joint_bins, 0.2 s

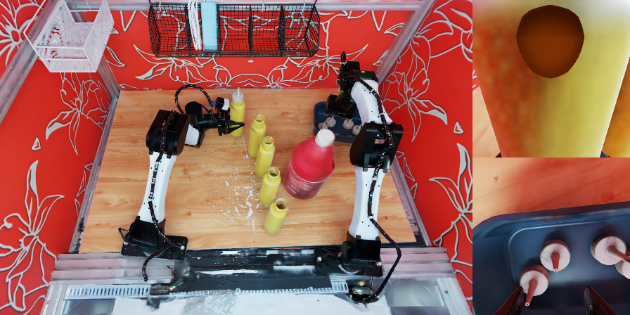R joints 1 145 139 -70 3 11, 542 -307 76, 25 -4 -97, -19 -98 -1, 55. L joints -8 148 81 74 73 -8, 483 66 80, 13 -99 4, -99 -13 2, 48. Camera -165 44 871, 51 3 -86, 8 -100 1

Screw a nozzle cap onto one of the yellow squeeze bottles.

128 128 128 128 128 128 147 126 133 130 141 124 119 119
